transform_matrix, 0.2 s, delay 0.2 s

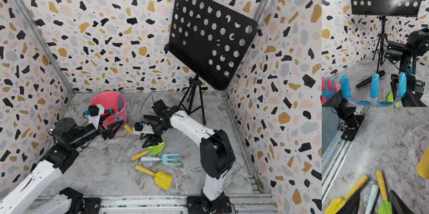R 243 6 168, -28 71 -65, 95 28 -10, 44. L 273 109 332, 66 -75 -4, -75 -66 1, 73. Camera -134 -67 881, 64 -2 -76, -1 -100 1
right matrix: -0.111 0.954 -0.280 0.243 0.647 0.283 0.708 0.006 0.755 -0.102 -0.648 0.168; gripper: 0.044
left matrix: 0.031 -0.754 0.656 0.273 -0.021 -0.656 -0.754 0.109 0.999 0.009 -0.036 0.332; gripper: 0.073

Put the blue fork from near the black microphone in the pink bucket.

right matrix: -0.040 0.994 -0.103 0.234 0.888 0.083 0.452 -0.022 0.458 -0.074 -0.886 0.122; gripper: 0.045
left matrix: 0.105 -0.406 0.908 0.324 -0.039 -0.914 -0.404 0.139 0.994 0.007 -0.111 0.360; gripper: 0.032
